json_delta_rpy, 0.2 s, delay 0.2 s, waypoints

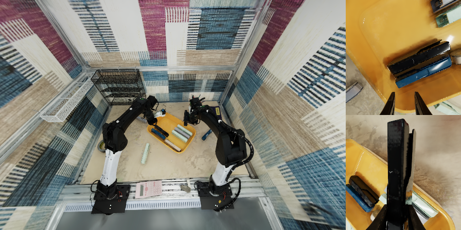R 422 -170 136, 36 31 -88, -11 -92 -37, 29. L 420 76 113, 4 -17 -98, -90 -43 4, 26. Camera -49 -65 794, 63 0 -78, -2 -100 -1

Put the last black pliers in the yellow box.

{"right": {"position": {"x": -8.6, "y": 57.0, "z": 1.9}, "rotation": {"roll": 1.7, "pitch": -0.9, "yaw": 24.1}, "grip": 0.00}, "left": {"position": {"x": 19.4, "y": 28.9, "z": 8.6}, "rotation": {"roll": -1.1, "pitch": 1.6, "yaw": 23.0}, "grip": 0.33}}
